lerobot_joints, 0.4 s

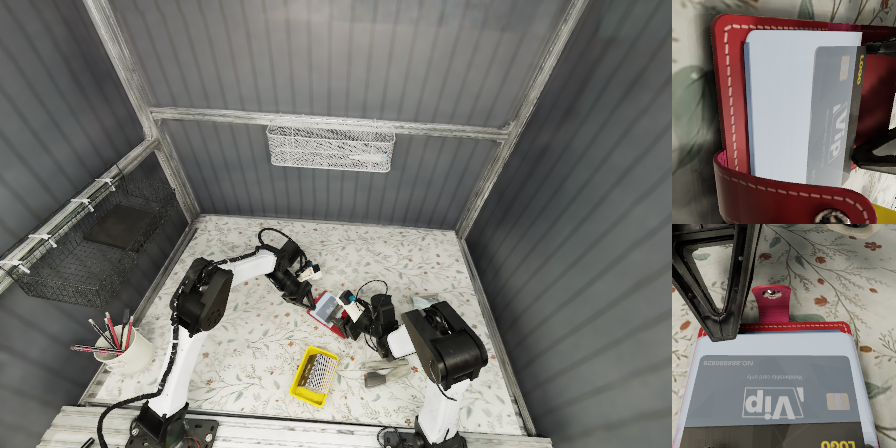R joints 20 107 29 47 -31 -19, 334 -86 21, 50 74 -46, 83 -55 1, 60. L joints -25 133 98 -53 46 3, 349 8 23, -29 -66 -70, -36 -60 72, 6. Camera -78 -69 843, 70 1 -71, 5 -100 3
{"right_j1.pos": 20.3, "right_j2.pos": 107.5, "right_j3.pos": 28.6, "right_j4.pos": 46.9, "right_j5.pos": -30.9, "right_j6.pos": -19.4, "right_grip.pos": 63, "left_j1.pos": -25.2, "left_j2.pos": 133.0, "left_j3.pos": 98.2, "left_j4.pos": -53.0, "left_j5.pos": 45.9, "left_j6.pos": 2.9, "left_grip.pos": 6}

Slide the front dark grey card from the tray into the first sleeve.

{"right_j1.pos": 21.5, "right_j2.pos": 108.8, "right_j3.pos": 30.1, "right_j4.pos": 46.4, "right_j5.pos": -30.4, "right_j6.pos": -18.5, "right_grip.pos": 63, "left_j1.pos": -25.4, "left_j2.pos": 133.3, "left_j3.pos": 98.1, "left_j4.pos": -52.7, "left_j5.pos": 44.4, "left_j6.pos": 2.8, "left_grip.pos": 7}
